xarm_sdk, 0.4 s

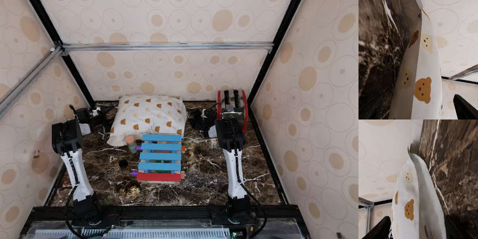R 581 -132 45, 75 61 -25, -22 -14 -97, 74. L 577 357 68, 70 -68 -19, 17 -10 98, 95. Camera -151 -56 866, 64 -1 -76, -1 -100 0
right.set_servo_cartesian([581.4, -131.7, 45.2, -104.7, 1.7, -51.4])
right.set_gripper_position(661)
left.set_servo_cartesian([577.0, 357.1, 67.7, 101.0, 2.4, 46.4])
left.set_gripper_position(846)

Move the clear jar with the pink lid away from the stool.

right.set_servo_cartesian([552.2, -140.8, 56.3, -101.3, -7.6, -50.3])
right.set_gripper_position(537)
left.set_servo_cartesian([557.4, 365.9, 127.0, 103.8, -7.4, 46.2])
left.set_gripper_position(849)
